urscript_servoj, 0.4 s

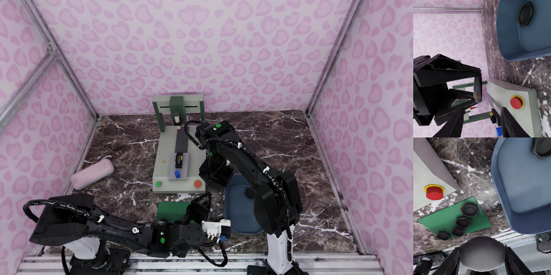R joints 38 110 103 -88 -8 58, 249 -77 160, -17 5 -98, -34 -94 1, 49. L joints -83 95 43 26 -61 69, 190 -56 158, 91 -33 -23, -21 11 -97, 45. Camera -123 -116 898, 62 10 -78, 12 -99 -3
servoj([0.6620, 1.9206, 1.7955, -1.5416, -0.1362, 1.0160]) # right
rq_move(123) # right
servoj([-1.4499, 1.6535, 0.7445, 0.4573, -1.0692, 1.2014]) # left
rq_move(133) # left

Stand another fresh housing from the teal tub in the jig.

rq_move(152) # right
servoj([-1.4191, 1.6710, 0.7603, 0.5128, -1.0444, 1.2447]) # left
rq_move(102) # left
